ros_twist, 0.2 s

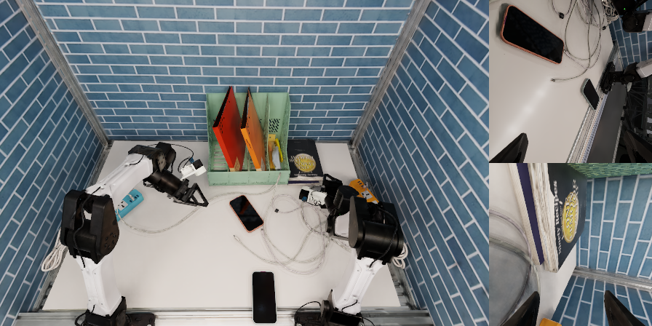R 465 -374 74, 95 0 -31, 31 -1 95, 62. L 323 87 169, -24 -76 -61, -46 -46 76, 90. Camera -115 -45 905, 63 -2 -77, -1 -100 1

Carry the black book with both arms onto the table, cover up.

right_twist: {linear: {x: 0.000, y: 0.002, z: -0.002}, angular: {x: 0.00, y: 0.00, z: 0.00}}
right_gripper: {position: 0.061}
left_twist: {linear: {x: 0.067, y: 0.058, z: 0.024}, angular: {x: -0.09, y: 0.56, z: 0.52}}
left_gripper: {position: 0.090}
